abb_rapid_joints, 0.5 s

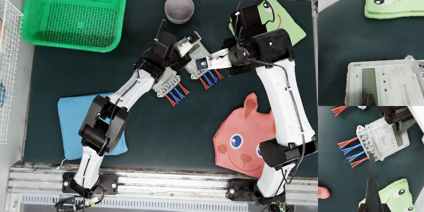R joints 20 126 137 -87 -2 -85, 429 -136 214, 20 11 -97, 94 27 23, 18. L joints -29 135 94 4 21 16, 511 -40 64, 48 -67 -57, -82 -58 -1, 0. Camera 175 59 940, 13 1 -99, 4 -100 0
T_ROB_R: MoveAbsJ [19.8,125.6,136.7,-87.5,-2.1,-85.0], vmax, fine, tool0;
T_ROB_R: g_MoveTo 17.9;
T_ROB_L: MoveAbsJ [-28.7,134.6,93.7,3.6,20.8,16.3], vmax, fine, tool0;
T_ROB_L: g_MoveTo 0.0;

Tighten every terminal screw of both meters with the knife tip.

T_ROB_R: MoveAbsJ [19.8,127.4,138.6,-88.7,-1.6,-85.0], vmax, fine, tool0;
T_ROB_R: g_MoveTo 0.0;
T_ROB_L: MoveAbsJ [-28.7,135.0,93.4,2.3,21.0,16.6], vmax, fine, tool0;
